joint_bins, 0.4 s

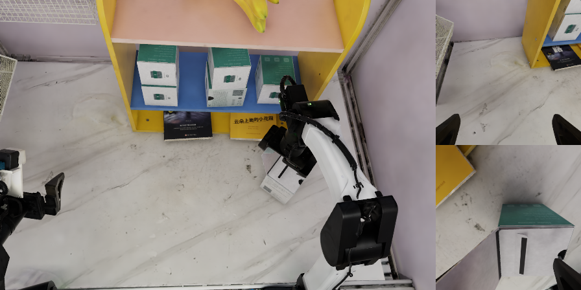R joints 7 104 89 -74 2 46, 339 -263 129, 2 -3 -100, -63 -78 1, 93. L joints 14 38 42 -36 20 12, 257 304 243, 87 -14 -48, -16 -99 0, 94. Camera -4 -15 950, 42 -8 -90, -3 -100 8

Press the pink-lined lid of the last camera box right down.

113 100 113 122 131 113 254 128 128 128 128 128 128 255
